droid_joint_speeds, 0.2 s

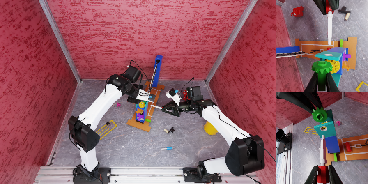R joints 12 81 63 -34 -56 -26, 299 -99 226, 16 87 -46, 89 -33 -32, 17. L joints -32 105 113 -69 16 79, 342 30 268, 25 -49 -84, -84 32 -43, 13. Camera -127 61 893, 64 -1 -77, 0 -100 1

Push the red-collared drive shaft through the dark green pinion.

[0.00, 0.00, 0.00, 0.00, 0.00, 0.00, 1.00, 0.01, -0.01, -0.01, 0.01, 0.03, 0.02, 1.00]
